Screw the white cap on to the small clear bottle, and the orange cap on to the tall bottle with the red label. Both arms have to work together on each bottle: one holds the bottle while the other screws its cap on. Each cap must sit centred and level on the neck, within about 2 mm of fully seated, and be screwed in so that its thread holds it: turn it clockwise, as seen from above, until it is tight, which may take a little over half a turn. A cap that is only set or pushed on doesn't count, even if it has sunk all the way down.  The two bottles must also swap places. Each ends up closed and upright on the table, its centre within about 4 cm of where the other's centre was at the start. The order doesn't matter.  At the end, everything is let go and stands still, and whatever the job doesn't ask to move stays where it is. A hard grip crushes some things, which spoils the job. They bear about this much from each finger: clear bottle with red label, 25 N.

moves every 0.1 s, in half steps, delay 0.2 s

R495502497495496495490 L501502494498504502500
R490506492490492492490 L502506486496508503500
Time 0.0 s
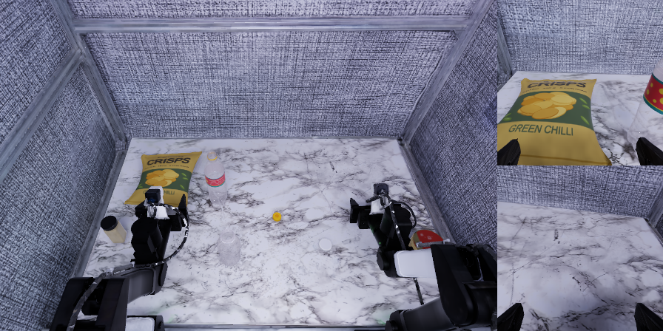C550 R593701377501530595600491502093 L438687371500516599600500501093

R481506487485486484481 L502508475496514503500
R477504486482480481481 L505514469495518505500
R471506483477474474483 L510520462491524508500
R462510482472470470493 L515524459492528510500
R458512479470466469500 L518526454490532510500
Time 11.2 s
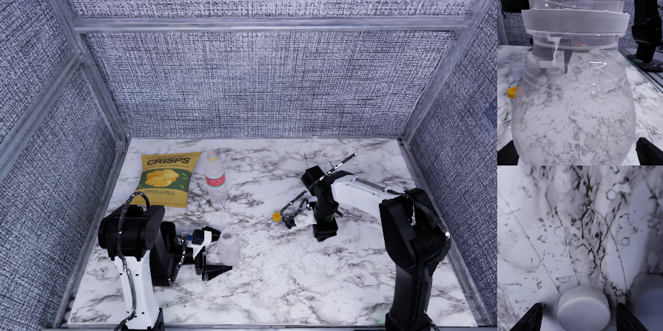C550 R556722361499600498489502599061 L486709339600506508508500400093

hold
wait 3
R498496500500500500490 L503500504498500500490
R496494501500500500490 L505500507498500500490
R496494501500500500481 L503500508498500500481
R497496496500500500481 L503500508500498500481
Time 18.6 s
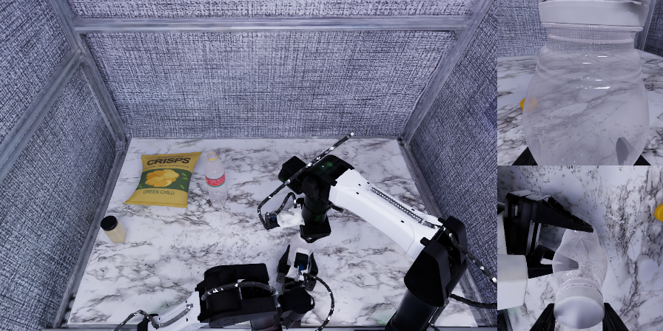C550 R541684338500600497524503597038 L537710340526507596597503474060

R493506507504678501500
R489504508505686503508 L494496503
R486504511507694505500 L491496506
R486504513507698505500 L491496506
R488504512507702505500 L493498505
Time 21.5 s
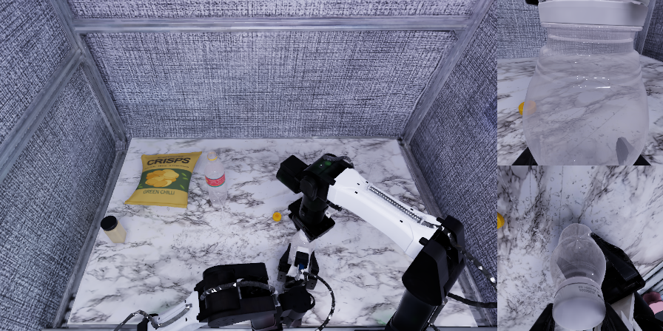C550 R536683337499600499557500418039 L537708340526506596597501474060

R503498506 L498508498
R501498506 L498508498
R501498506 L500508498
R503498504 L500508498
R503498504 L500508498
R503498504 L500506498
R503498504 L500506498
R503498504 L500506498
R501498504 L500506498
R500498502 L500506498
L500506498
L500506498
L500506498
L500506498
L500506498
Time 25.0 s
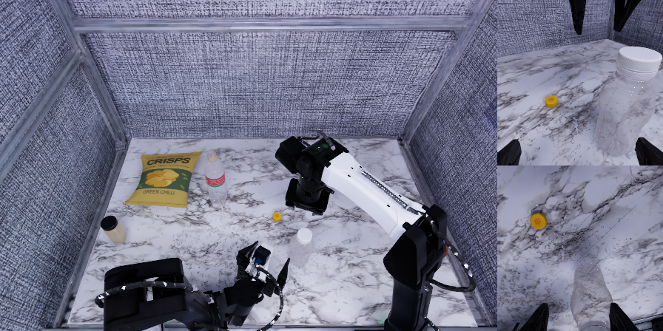C550 R537681354502599512596501471051 L515696333553519583584501446092

R454552492477454508500 L461468531505514495500
R454552492477450508500 L465470531507518495500
R455548488477458510500 L468476524506516497500
R454550490477456510500 L466470526508514497500
R452554492477452510500 L466466528509516494500
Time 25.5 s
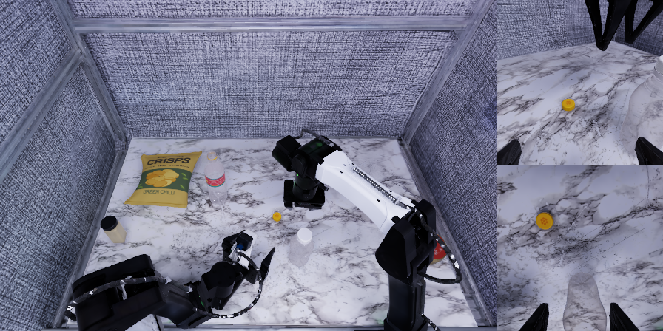C550 R536686359503599511600498497051 L502695343554519582584500445092

R453550488477458510500 L472470523509514494500
R452554490477456510500 L466472526510514496500
R452554490477450510500 L466468528511516496500
R453550488477460510500 L474464523511514494500
R453554488477456510500 L470464524511514494500
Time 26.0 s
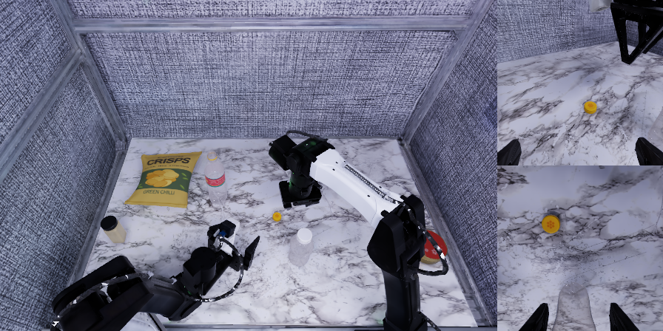C550 R534689363503599510598495521051 L491693351554518582584499446092

R451556488477452510500 L468464524511518496500
R453552486477458510500 L472466523511514496500
R451556488477456510500 L470462526513514496500
R451558488477452510500 L471456530515516495500
R453554484477460510500 L475456529516514497500
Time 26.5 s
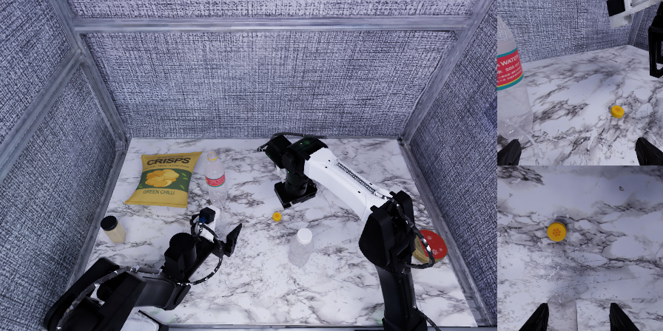C550 R533693367503599510591493540051 L483693357555518582583497445092

R453556484475458510500 L470454536518514497500
R451558486475454510500 L468458536516516497500
R453556484475458510500 L471460533516514499500
R454560482475458510500 L467454534518512499500
R454560480475458510500 L473454531518514499500
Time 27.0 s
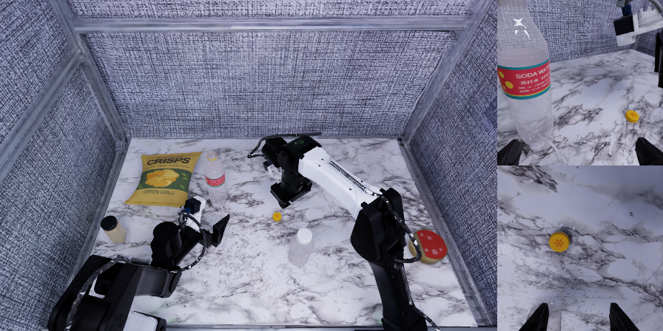C550 R531697372503599510578491562051 L471690366554515583584496446092

R452556482475460510500 L467458534516514499500
R455552477476468512500 L480462524516512501500
R457550473476472512500 L489462516516514501500
R460550466473476511500 L492466514516512501500
R458550469474476513500 L485466517516510501500
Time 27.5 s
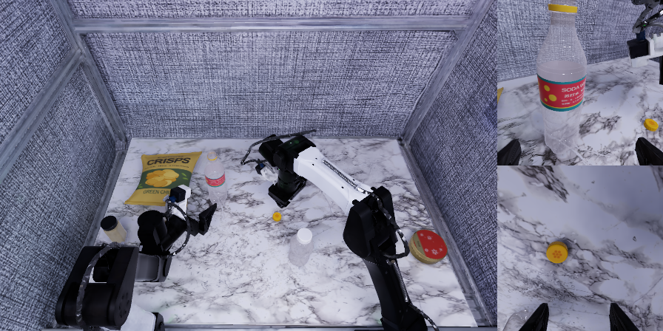C550 R530700375504599510566490575051 L464688371556513582583495444092

R458552469474478513500 L487464517517508503500
R461550464473482511500 L488460514519508503500
R459548464474484513500 L492458514519508503500
R457548465474484513500 L490464514517506503500
R459548463474484513500 L490464514517506503500
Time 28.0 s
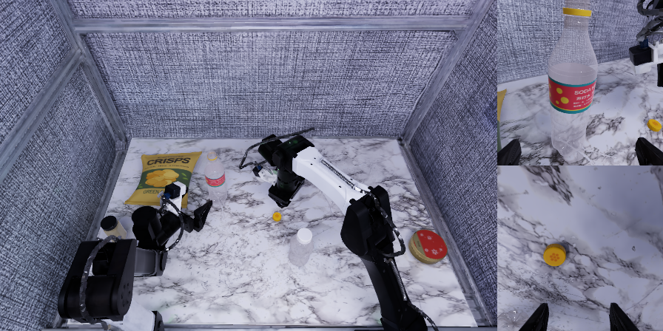C550 R530701377504599510558490581051 L460688374557512581582494443092

R459548463474486513500 L490464514517506503500
R461546460474488513500 L495466509517506503500
R461546460474492513500 L499466506515506503500
R463544460474494513500 L503466504515506503500
R463544460474494513500 L501466504515506503500
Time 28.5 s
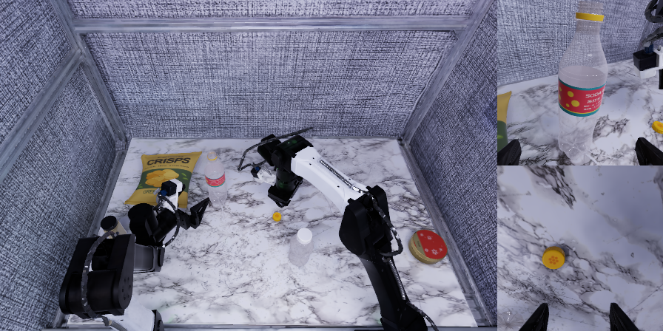C550 R529702377504599510555490583051 L459688375557512581582494443092

R464540460476494512500 L501468504515506503500
R469524465480496514500 L501468504515506503500
R472510468484498513500 L500472502515504503500
R477504472488498510500 L502478500511502504500
R482504477489498508500 L502484500509502503500
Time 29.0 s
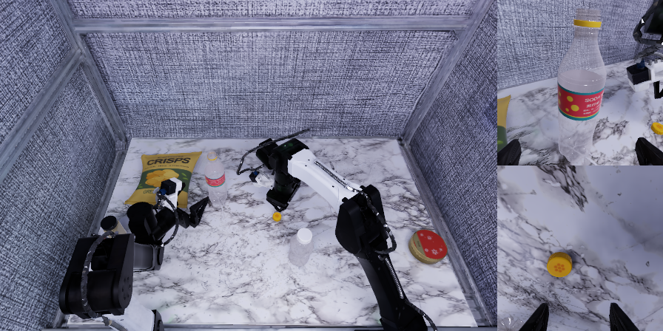C550 R527707375501600503554497584051 L459685376559509580581497441092

R489504486493500505500 L500488500
R497504492 L500490500
L498494500
L498496500
R503498504
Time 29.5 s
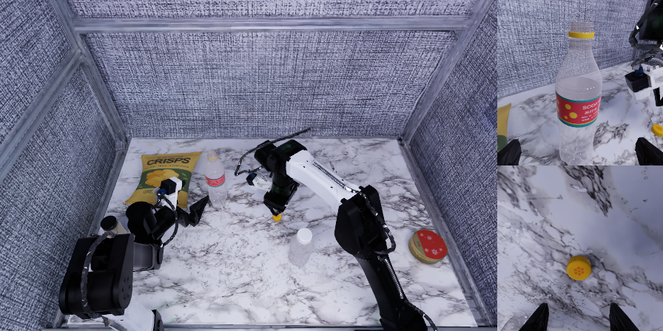C550 R525707372498600498553502585051 L459684376560507580580499440092

R503498504
R503498504
R503498504
R501496504
R501496504
R501496504
R501496504
R501506504 L506504513500506500500
R501514504 L515508526500514500500
R501526504 L526514544498524500500
R499534504 L535526551496532499500
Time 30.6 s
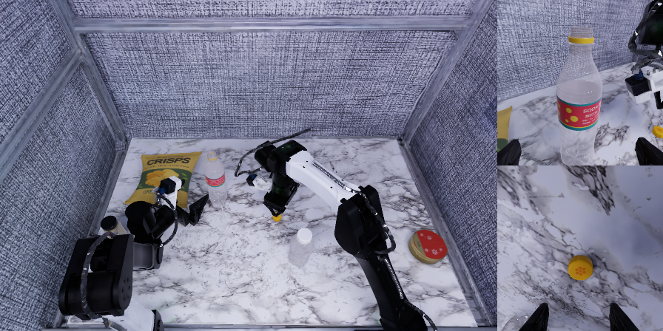C550 R525709372499600497553503585051 L460682379562505578579501438092

R495534505 L545526549494538499500
R493532507 L552528542494540499500
R493526509 L550528530492538501500
R493516509505500503500 L541530513490528502500
R493514507 L538534506488524500500
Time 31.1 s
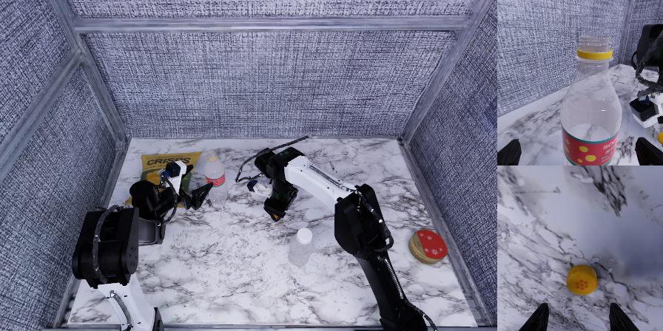C550 R526715371500600496553503585051 L464682390574504567567503426092

R495516507 L535536504488522500500
R497518505 L534536510488520500500
R497516505 L532536509488518500500
R497514505 L529534505488516500500
R496514503 L527534503488516500500
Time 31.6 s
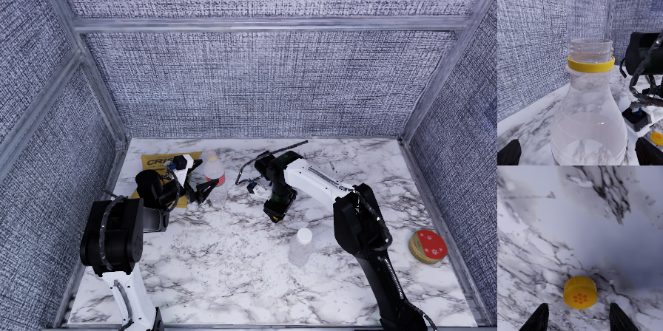C550 R525718372499600498553503585051 L469682393581504558558504419092

R498516502 L527536505488516500500
R498516502 L525536506488514500500
R498514502 L523536502488512500500
R496508503 L518534497488508500500
R496506503 L513532496488506500500
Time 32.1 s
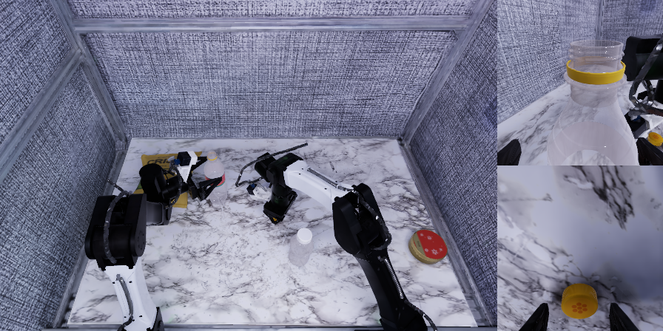C550 R525720372499600498553502585051 L472682396585504552552504415092

R498506502 L513532496488504500500
R498506502 L511532496488504500500
R498506500 L511530496488504500500
R500506500 L510528496490504500500
R500506498 L506520497494502499500
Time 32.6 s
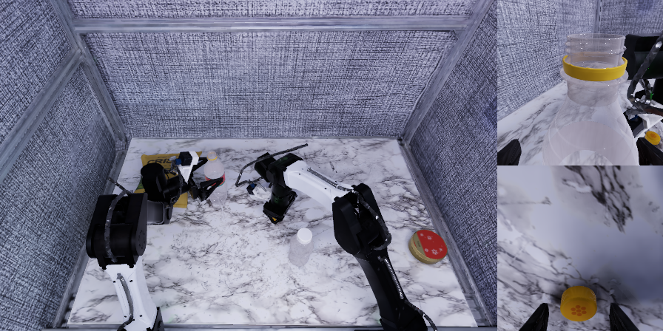C550 R525720373498600499553502585051 L473685395586506551551501414092

R502506498 L504508499
R502506498
R500504498
hold
hold
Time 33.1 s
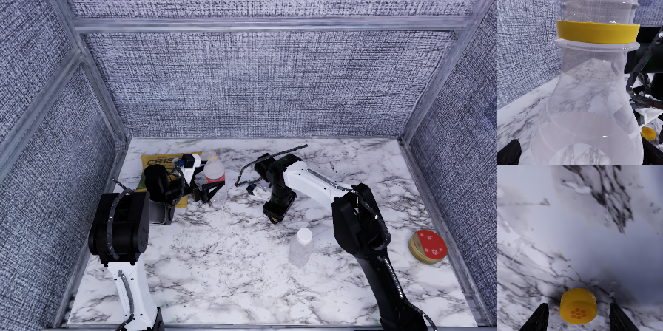C550 R525721373498600498553502585051 L474687395586507550550499413092

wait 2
R500498500500500500495 L499498496500500500495
R500498500500500500495 L501498492500500500495
R500498500500500500494 L501498492500500500494
R500498500500500500494 L501498494500500500494
R500498500500500500494 L501498494500500500494
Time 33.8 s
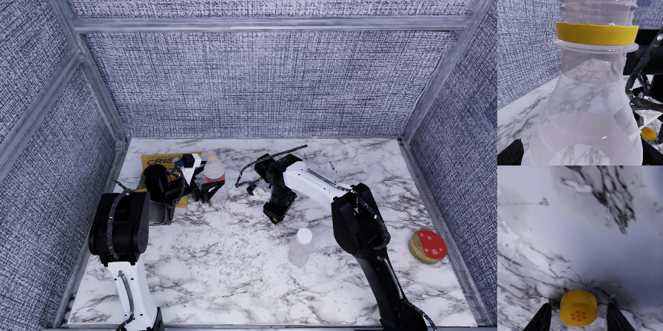C550 R525721373498600498553502585045 L474687395586507550550499413086

R500498500500500500494 L501498494500500500494
R500498500500500500494 L501498494500500500494
R500498500500500500494 L501498494500500500494
R500498500500500500494 L499498494500500500494
R500498500500500500494 L499498494500500500494
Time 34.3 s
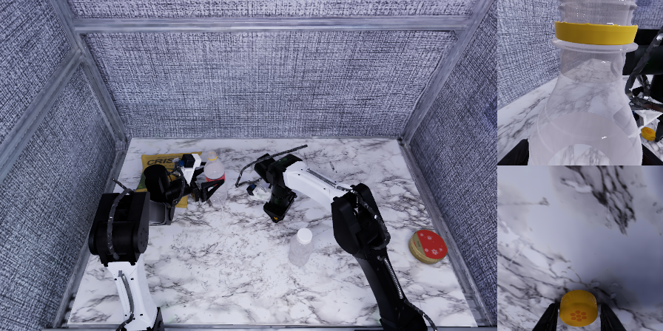C550 R525721373498600498553502585033 L474687395586507550550499413076

R500498500500500500494 L499494496502500500494
R500498500500500500494 L500492498502500500494
R500498500500500500495 L500490500502500500494
R498498500500500500495 L500492500502500500494
R500498500500500500507 L500494500502500500494
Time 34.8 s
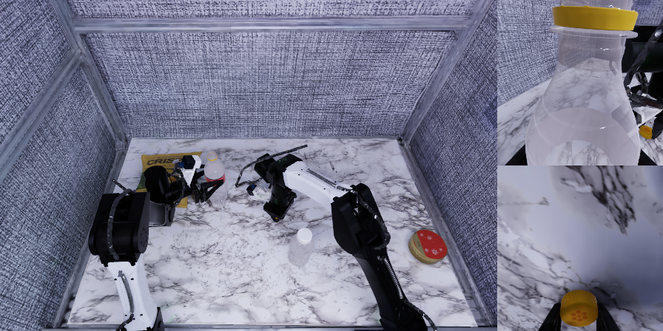C550 R525721372498600498553502585029 L474687394586507550550499413065

L500498500500500500495
hold
L500498500500500500507
R498476498502496502500
R495454497502492502500
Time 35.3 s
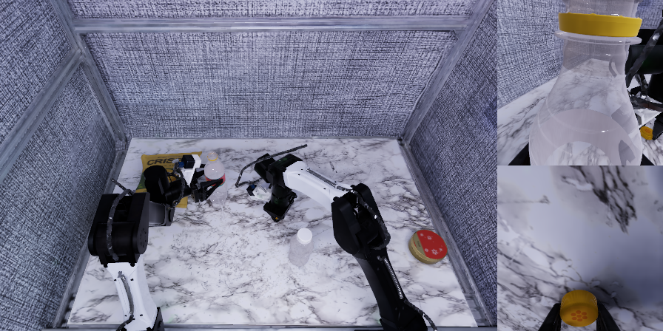C550 R525721372499600498553502585029 L474687394586507550550499413064

R494428491505482503500
R491406485509472505500
R490394475511460506500
R487378472514452510500
R485372472518448511500 L500494500
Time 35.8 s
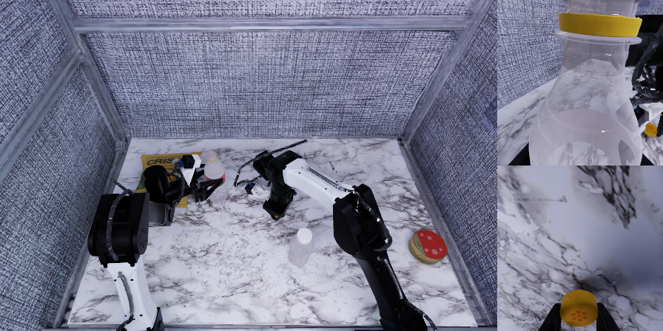C550 R524713370498600498543502590029 L474686394586507550550499413064

R485378472518444511500 L500486498
R487390470518444509500 L503480493500500502500
R487400470518442509500 L504478489501500504500
R488404468517442507500 L509484482501502506500
R488404468520442509500 L512494476502502510500
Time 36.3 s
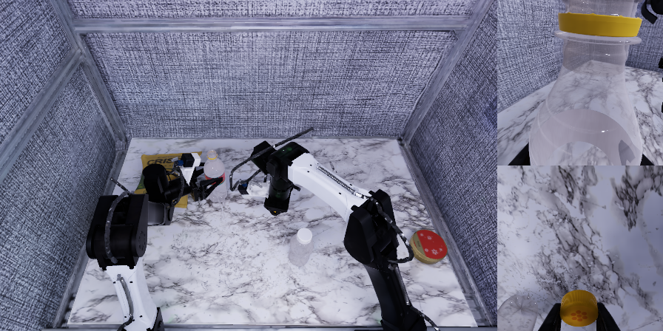C550 R520696365493600505513496599029 L474682393587506550550501413064

R487402470520442509500 L515504469502502512500
R487402470522442508500 L516510465504502513500
R485404470522442508500 L518514462507502515500
R486408468521442506500 L516516463507502517500
R487410470521442506500 L517518460507502519500
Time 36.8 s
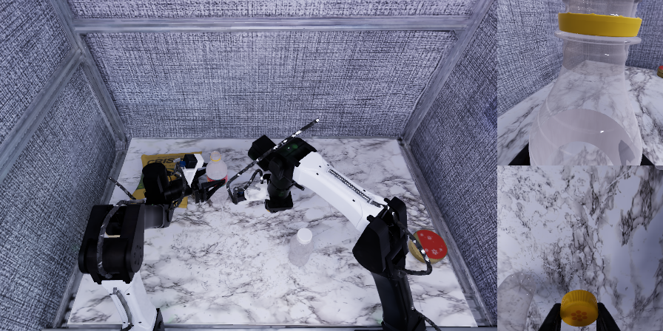C550 R517684361488599510483488598029 L478679387588509547547506412064

R487412470523442506500 L517518458509502519500
R489414470523444506500 L519520456510502521500
R487416470525444506500 L519520456508502521500
R487418472525444506500 L517520456508502521500
R487420474525444506500 L517520456508502521500
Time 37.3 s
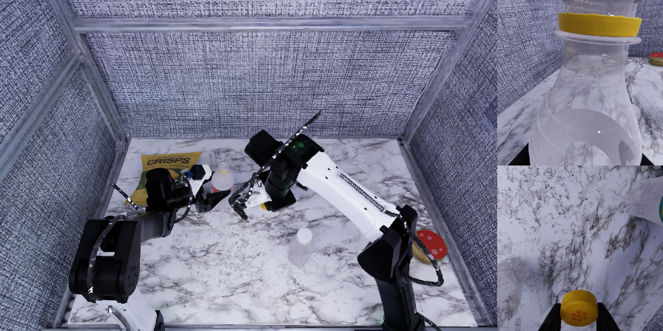C550 R512671356481597516450477583029 L483678376588515544542517411064

R487424474525444506500 L517522456508504521500
R487428474527444505500 L517524456506504523500
R485430474527444505500 L517524456506504523500
R486432476527444505500 L516524454506502523500
R491442483523458506500 L509528470503500518500
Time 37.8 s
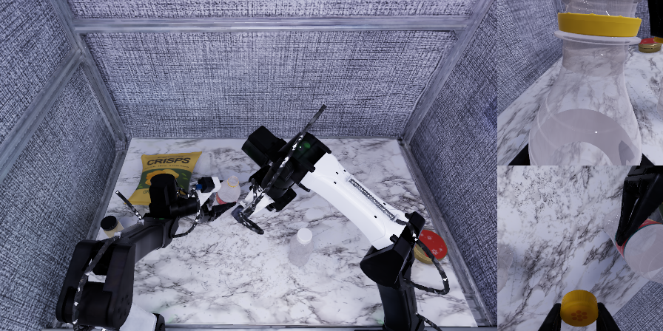C550 R508664352476595519429469563029 L487678367588521542536527411064

R493448485521462506500 L505528473501500516500
R491452485521464506500 L504528477501500516500
R490452488521464506500 L506524475501502516500
R490456490517472507500 L505520481502502512500
R493456493516476509500 L503522485500500510500
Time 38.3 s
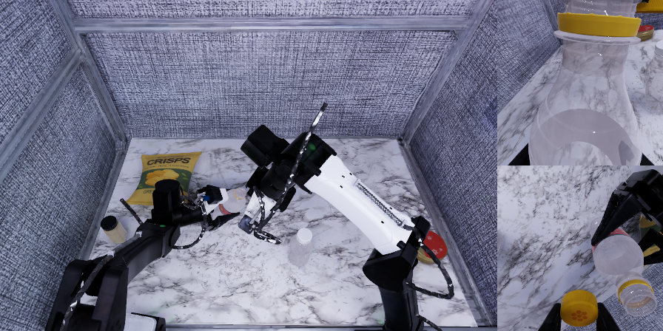C550 R506659349472594521416466542029 L490678360588527540531534411064

R493458495516478509500 L502524487500500510500
R491460493516478509500 L503522485500500510500
R490458492516478509500 L503516485502500510500
R488456490516478509500 L505518485502500510500
R488456490516478511500 L505520485500502510500
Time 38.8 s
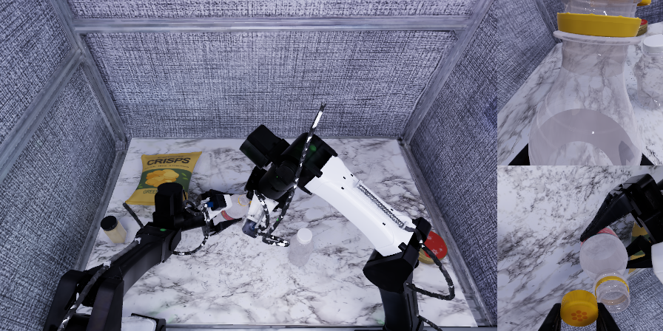C550 R505658349471593522411465530029 L491678357587529540529537412064

R488458492514484512500 L504518489499502508500
R491462495510488512500 L501518496497500507500
R493464497510492512500 L500518498497500507500
R493464497508494513500 L498518500497500507500
R493464497508494513500 L498518500
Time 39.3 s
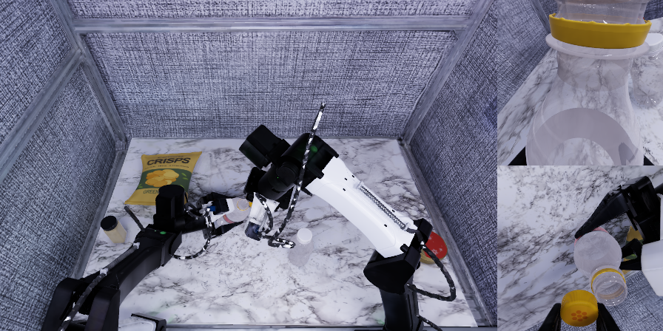C550 R504657348470593523409465523029 L492679355587530540527538412064

R493470495506494511500 L498514502
R497480496503496508500 L498512502
R497494496 L500508502
R500504498 L501506504
R500508500 L501506504
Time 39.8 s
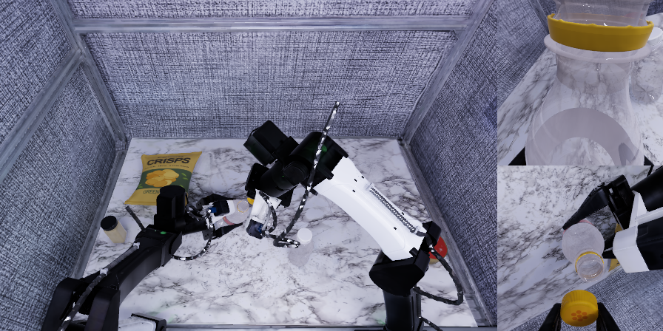C550 R503651348463589526411458519029 L491680355586533539526539411064

R502508500 L500504502
R502508500
R502508500 L500496502
R502508500 L500496502
R502506500 L500496502
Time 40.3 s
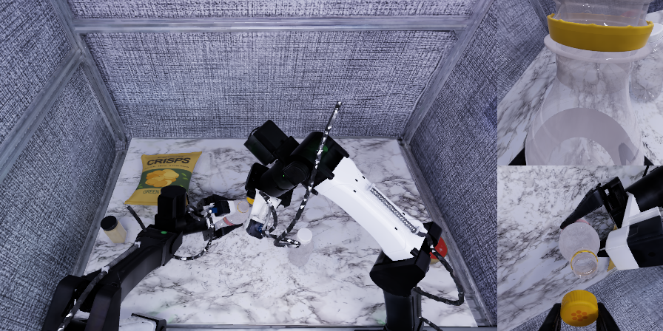C550 R503652348463589526411458519029 L491681355586534539526538411064

R500504500 L500496502
hold
L500496502
L500496502
L500496502
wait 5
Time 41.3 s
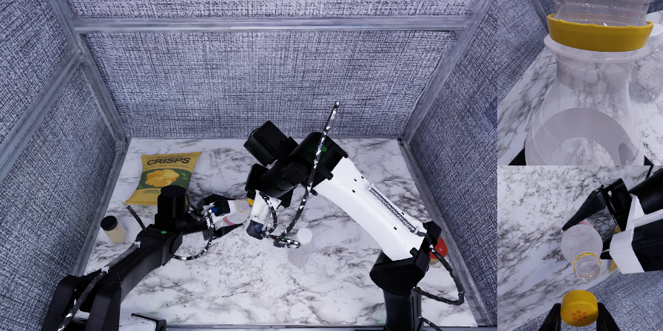C550 R503652348464590525411459519029 L492681355586533539526538411064

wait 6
R500504502
R500504502
hold
hold
hold
hold
hold
R484512493
R471518485
R470526489
R476526500
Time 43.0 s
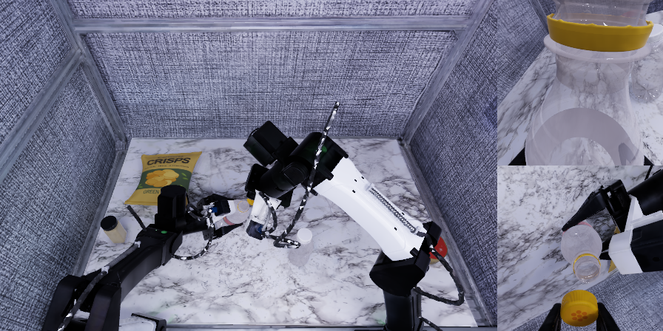C550 R501653346464590524410459518029 L492681355586533539526538411064

R486524511
R488518514
R488518514
R490520510
R493516507
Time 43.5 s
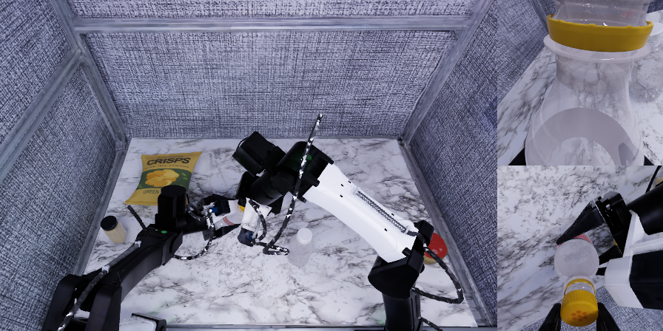C550 R498658347464590525410460518029 L491682355586534539526538411064

R493512505 L502490498
R494508503 L504486497506502497500
R498508500 L506484497507504495500
R498506500480542514500 L506484497507504495500
R500506500462584527500 L506484497507504495500
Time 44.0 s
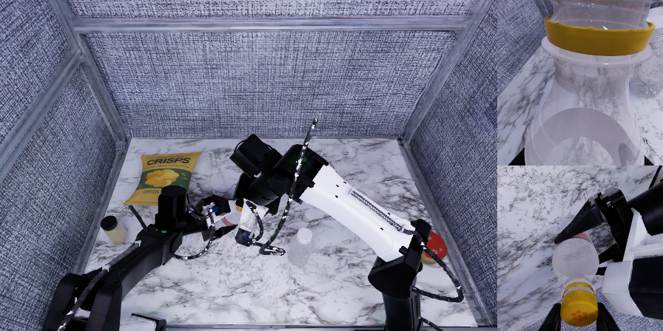C550 R497660348464590526411459519029 L491683356584536540527536411064

R500508498448618538500 L505486495505504495500
R500508498439636543500 L505486495506504497500
R500508498435644546500 L505486495506504497500
R498508498433648546500 L505488495504504497500
R498508500433650548500 L505492493
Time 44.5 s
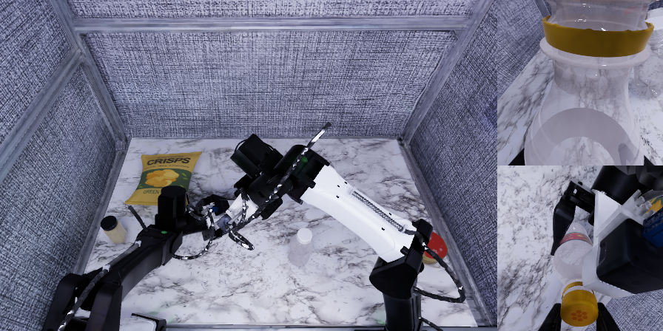C550 R498660347463589526456459580029 L491682356585534541528537411064

R498508500433652548500 L503496493
R498508500433652548500 L503500493
R498510500431654549500 L503500495
R496510501431654549500 L501502496
R496508503431654549500
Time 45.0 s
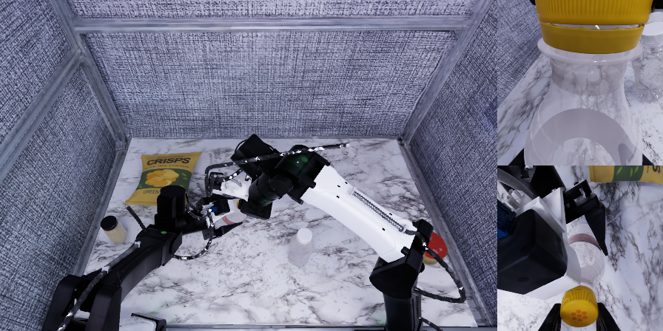C550 R498661346462589526545493589029 L491681356585533540527538411064

R496508503433654548500
R495508505434656550500
R495506505434658550500
R493506507434658550500
R495504507432662553508 L499498504
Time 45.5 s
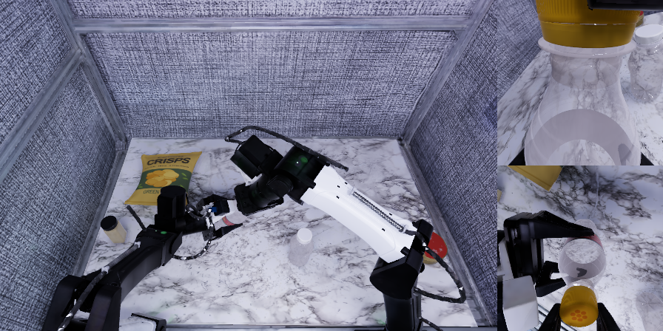C550 R497661344463589527592533518029 L492682355586533538526536410064

R493504507430664553500 L497498507
R499494506448624540500 L497500507
R503484504466582528500 L497500507
R503486504482546515500 L497502507
R503492506491526508500 L495510505496496501500
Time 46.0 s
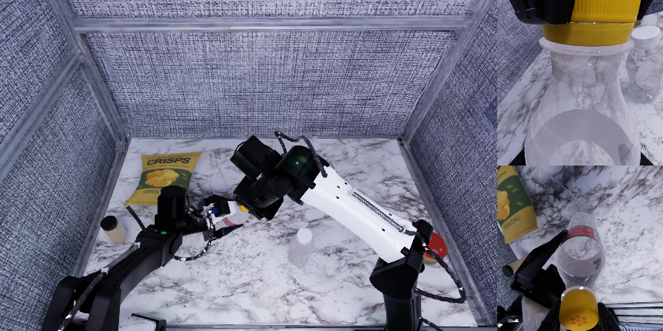C550 R496660343463589527571546447029 L492680355587532539525539412064

R503496508495516505500 L495516505492496501500
R503498508496512503500 L495518505490496504500
R503500508498508502500 L494518503490496504500
R503500508500508500500 L494518503492496503500
R503500506 L494518503492496503500
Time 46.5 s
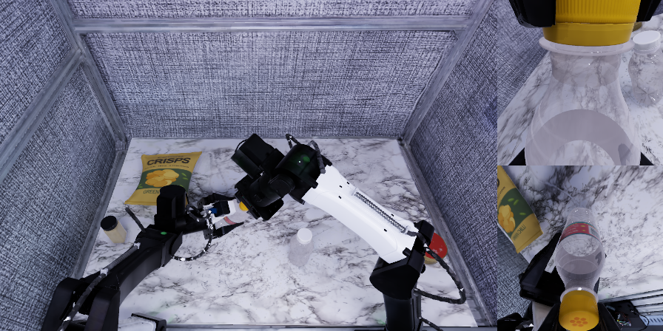C550 R496659343462588527564546439029 L492679355587530539525541412064

R503500506 L494516503492496503500
R503498506 L496516503492496503500
R503496504 L496512503494496503500
R502494502 L496510503
R502492502 L496508503
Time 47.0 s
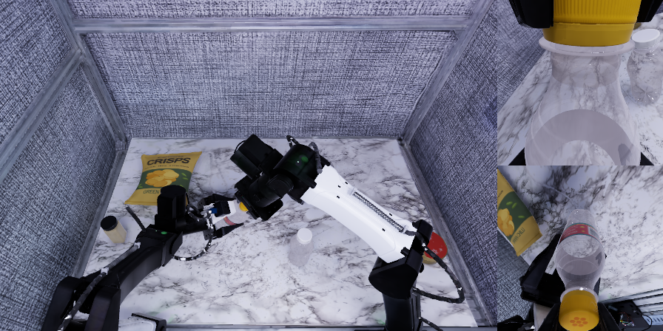C550 R496660343463589527563545436029 L492680355587532538525539411064

R503494504 L496508503
R502494502 L496508503
R500494502 L498508500
R500494500 L498508500
R500494500 L498508498
R500494500 L498508498
R500494502 L498508498
R500494502 L498508498
R500494500 L498508498
R500494500 L498508498
R500494500 L498506498
R498498502500498502540 L498506498
R496502503500498502540 L498506498
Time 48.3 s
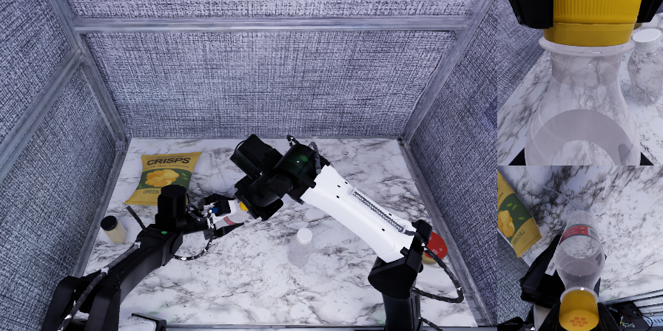C550 R496659344464589528563545436029 L492680355587532539525539411064

R507488495500496502540
R520474486502494500525 L504492497503504495500
R541464479508484499517 L506488497505506495500
R560458471513476496500 L506488497505506495500
R573470467519466493500 L506486499505506495500
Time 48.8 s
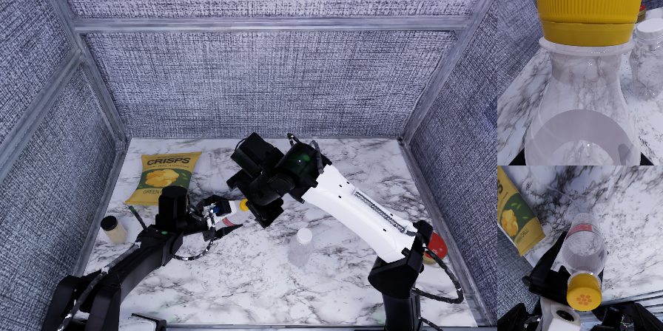C550 R498656343462588530564548440092 L491683355585535540527537411064

R574486471523462492500 L504488499506504497500
R565512476527456489500 L502492500
R554524482529454491500 L500494500
R544528486533452490500 L500496498500502498500
R541528489535452492500 L499498494497502496500
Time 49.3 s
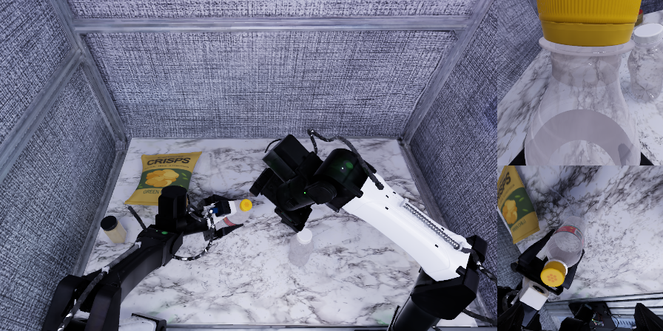C550 R513653337461586533576551460092 L492681355586533539526538411064

R539528489535452494500 L498500490495502495500
R539530489537452491500 L498502488493504493500
R537534490537454491500 L497504484492504491500
R533538490539454491500 L497502480490506490500
R533544490539454489500 L496504478488506490500
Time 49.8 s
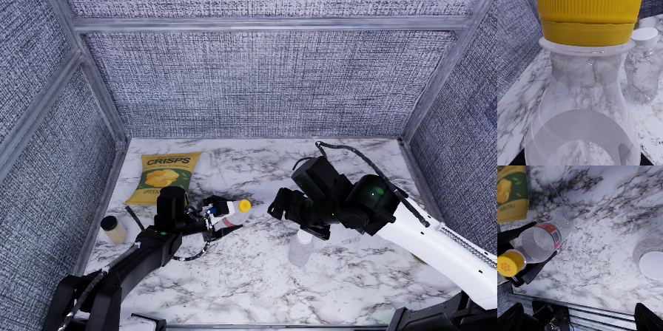C550 R524660333457582539586550492092 L491681354588531537525535410064

R533544490539454489500 L496502476488506488500
R531546493541456489500 L497500474487508486500
R531548493540456487500 L497500472485508486500
R529552493540456487500 L497498470485510484500
R526552496540456485500 L496498468485510484500
